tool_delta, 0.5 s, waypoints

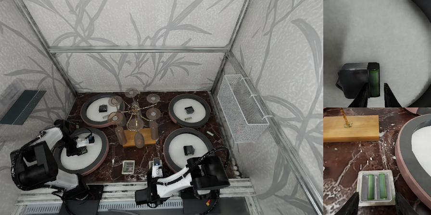R -16 848 244, -8 60 80, 100 2 8, 54. L -474 859 344, 7 100 1, 40 -2 -92, 24. Camera 904, 1 78 63, 100 -1 0

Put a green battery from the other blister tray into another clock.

R511486519501449496466 L505499500500503500501
